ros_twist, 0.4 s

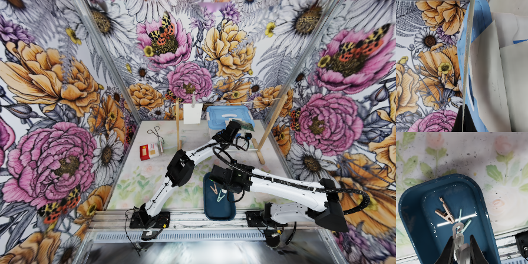R 141 -93 134, 28 -3 -96, -31 -95 -6, 19. L 488 -190 224, 87 -45 -23, -18 15 -97, 2. Camera -67 58 795, 65 -1 -76, -1 -100 0

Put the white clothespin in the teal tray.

right_twist: {linear: {x: -0.062, y: 0.044, z: -0.091}, angular: {x: 0.09, y: 0.25, z: 0.02}}
right_gripper: {position: 0.015}
left_twist: {linear: {x: 0.010, y: 0.019, z: -0.006}, angular: {x: 0.40, y: -0.22, z: 0.19}}
left_gripper: {position: 0.000}
